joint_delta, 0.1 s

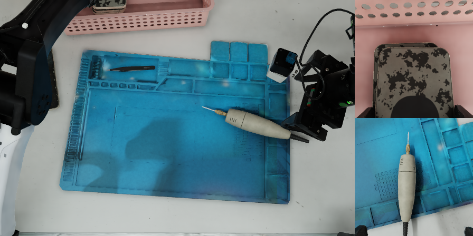R joints 2 82 62 -59 -27 -64, 270 -214 142, 15 46 -88, 94 -35 -2, 86. L joints -19 148 127 -35 -12 -16, 606 139 41, 59 3 -81, 3 -100 -1, 70. Camera -5 -6 859, 32 0 -95, 0 -100 0

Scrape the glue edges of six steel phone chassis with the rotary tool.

R500500500500500500501 L503502497512489493459
